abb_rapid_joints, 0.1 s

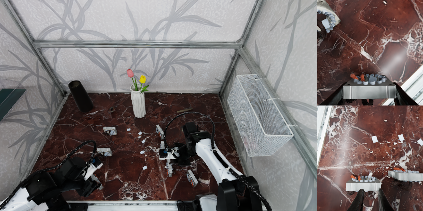R joints 12 74 48 -58 -32 -87, 197 -175 104, -1 54 -84, 99 14 7, 24. L joints -43 35 25 -51 2 -2, 118 182 70, 30 -34 -89, -67 -74 6, 67. Camera -102 -110 867, 64 -1 -76, 0 -100 1
T_ROB_R: MoveAbsJ [11.6,74.3,48.2,-58.1,-31.6,-86.9], vmax, fine, tool0;
T_ROB_R: g_MoveTo 23.8;
T_ROB_L: MoveAbsJ [-42.6,34.6,24.6,-51.5,2.4,-2.2], vmax, fine, tool0;
T_ROB_L: g_MoveTo 67.1;

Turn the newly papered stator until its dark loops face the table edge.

T_ROB_R: MoveAbsJ [11.1,75.6,48.7,-62.0,-32.6,-87.6], vmax, fine, tool0;
T_ROB_R: g_MoveTo 24.8;
T_ROB_L: MoveAbsJ [-52.8,38.8,25.2,-45.9,-16.3,-26.9], vmax, fine, tool0;
T_ROB_L: g_MoveTo 26.6;
